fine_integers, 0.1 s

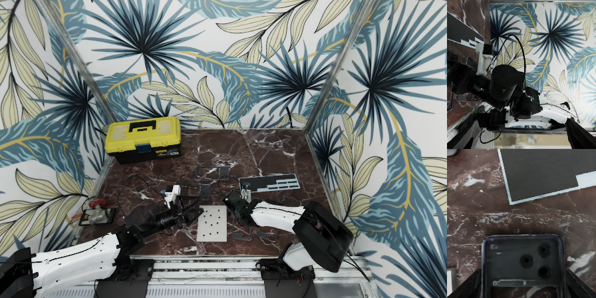R 234 -154 19, 50 -6 -86, -14 -99 -1, 82. L 161 20 225, 40 -92 0, 1 0 100, 93. Camera -110 -61 878, 62 -1 -78, -1 -100 0
23414,-15374,1886,30024,-2191,8132,8249,16088,1952,22528,15467,3364,3136,9262

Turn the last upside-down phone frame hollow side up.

23827,-15728,1964,29691,-2160,8060,7156,16074,1944,22529,15467,3360,3133,9300
